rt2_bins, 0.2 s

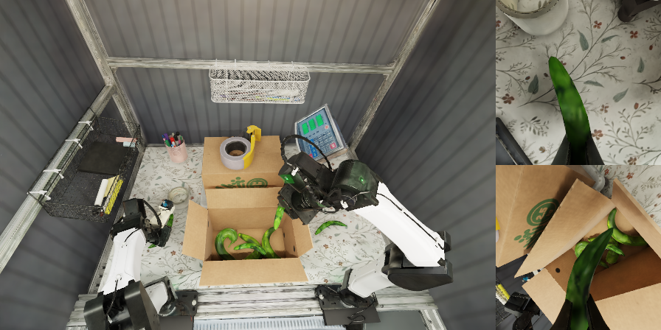R 179 -59 352, 35 30 -89, -64 -62 -46, 13. L 219 338 87, 37 -15 -92, -38 -92 0, 13. Camera -120 69 897, 63 -5 -77, -4 -100 3

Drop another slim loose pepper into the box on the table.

0 124 141 110 121 143 123 255 128 128 128 128 128 128 255
